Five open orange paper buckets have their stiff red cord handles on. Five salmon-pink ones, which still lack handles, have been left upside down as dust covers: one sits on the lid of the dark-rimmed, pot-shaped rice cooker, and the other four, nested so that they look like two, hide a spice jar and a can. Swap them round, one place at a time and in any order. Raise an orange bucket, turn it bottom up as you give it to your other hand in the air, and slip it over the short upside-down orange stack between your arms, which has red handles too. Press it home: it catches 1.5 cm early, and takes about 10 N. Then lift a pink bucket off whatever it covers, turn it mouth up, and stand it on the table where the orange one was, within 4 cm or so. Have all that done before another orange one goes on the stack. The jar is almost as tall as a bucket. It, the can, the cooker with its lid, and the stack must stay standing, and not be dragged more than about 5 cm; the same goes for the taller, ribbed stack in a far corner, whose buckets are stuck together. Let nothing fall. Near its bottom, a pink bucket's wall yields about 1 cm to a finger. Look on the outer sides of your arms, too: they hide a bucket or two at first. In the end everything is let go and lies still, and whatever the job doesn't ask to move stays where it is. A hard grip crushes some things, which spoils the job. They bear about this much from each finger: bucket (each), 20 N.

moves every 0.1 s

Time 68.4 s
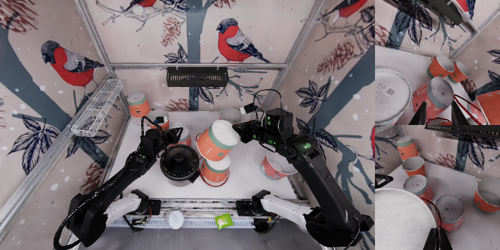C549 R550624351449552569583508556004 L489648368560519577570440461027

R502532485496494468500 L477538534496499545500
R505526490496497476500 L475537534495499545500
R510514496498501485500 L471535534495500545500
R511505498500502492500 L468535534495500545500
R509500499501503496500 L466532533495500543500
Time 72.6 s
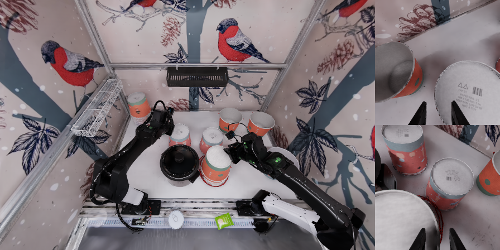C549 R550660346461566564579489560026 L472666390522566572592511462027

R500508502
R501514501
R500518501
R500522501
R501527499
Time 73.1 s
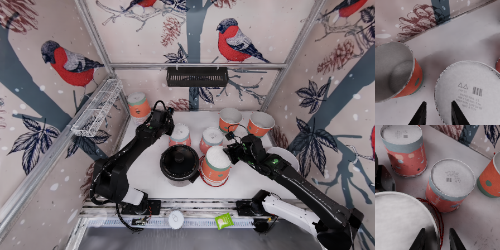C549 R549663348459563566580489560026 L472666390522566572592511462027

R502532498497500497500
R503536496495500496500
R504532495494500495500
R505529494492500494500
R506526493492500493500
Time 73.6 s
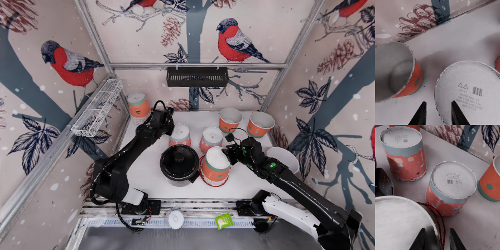C549 R548665349457558569580489559026 L472666390522566572592511462027

R506525492492499493500
R506525492492500493500
R506525492492500493500
R506519492492500493500
R507512492492500494500
R507498493493500494500
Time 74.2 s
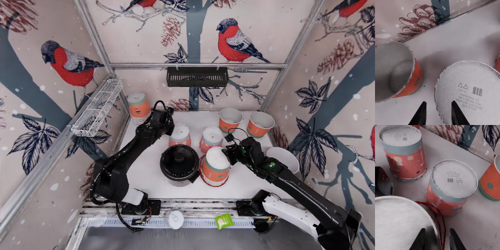C549 R548666349458560568580489559026 L472666390522566572592511462027

R506485492493500495500
R506474492495499495500
R504463494498500498500
R502461496
R501460500504500503500
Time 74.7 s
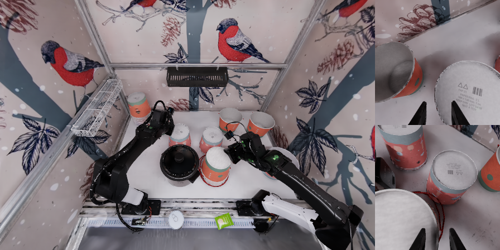C549 R550662346463570561579489560026 L472666390522566572592511462027

R500469502505500503500
R499476503505500503500
R497477503506500504500
R497475504507500505500
R496474505507500505500
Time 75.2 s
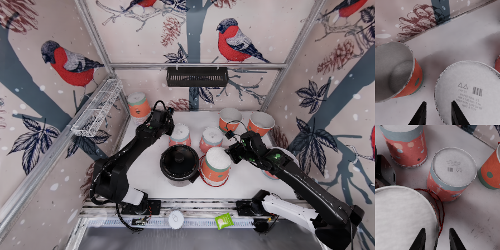C549 R551661345464572559579489561026 L472666390522566572592511462027

R496474506507500505500
R497476505507500505500
R498484504505500504500
R498491502504500503500
R498494502503500502500
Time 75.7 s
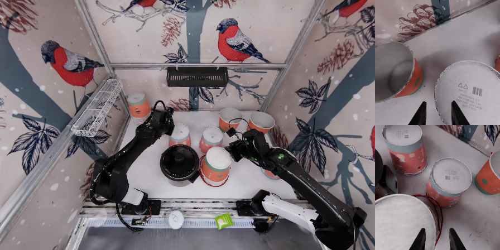C549 R550656346462568563579489560026 L472666390522566572592511462027

R498496502
R500498502
hold
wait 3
L500506502
L501511505
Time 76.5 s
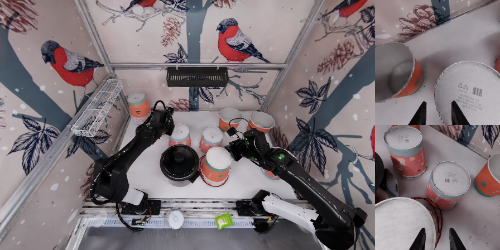C549 R550655347461566564579489560027 L472666390522565572592511462027

L501519509
L501528510
L500529509
L500525508
L499518507
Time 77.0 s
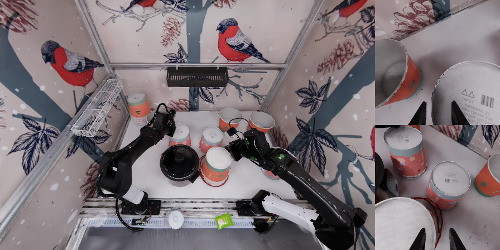C549 R550655347461566564579489560027 L473675394522566572592511462027

L499515506
L498511504
L498509502
L497507500
L497507499
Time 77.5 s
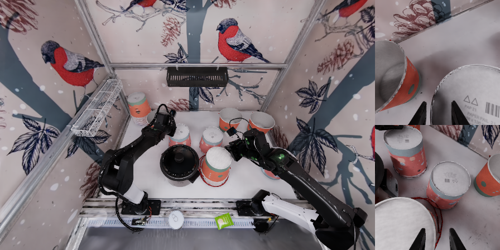C549 R550655347461566564579489560027 L473676396522565573592512462027

L497508498
L497508497
L497507498
L498505499
L499502499
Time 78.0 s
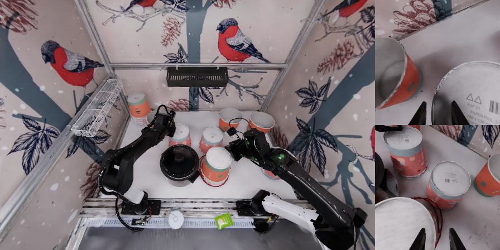C549 R550655347461566564579489560027 L472678395521566572592512462027

L501502499
hold
hold
hold
L501500500500501500479
L501500500500501500479
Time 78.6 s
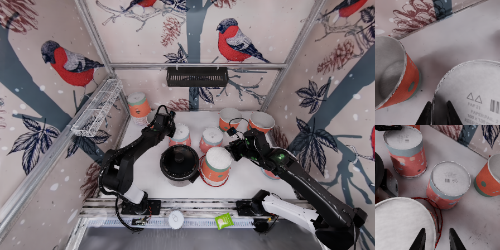C549 R550655347461566564579489560027 L472678395521566572592512462010

L501500500500501500490
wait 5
L500494500
L500488499
L500482499
L499476499
L500477500
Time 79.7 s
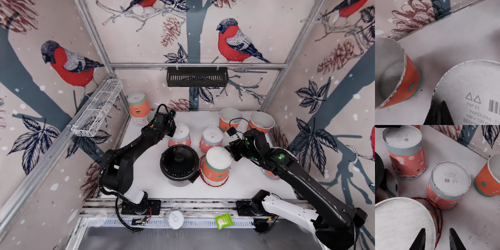C549 R550655347461566564579489560027 L473676395522567571591512461003

L499481500
L499485499
L499486500
L499485500
L499485500
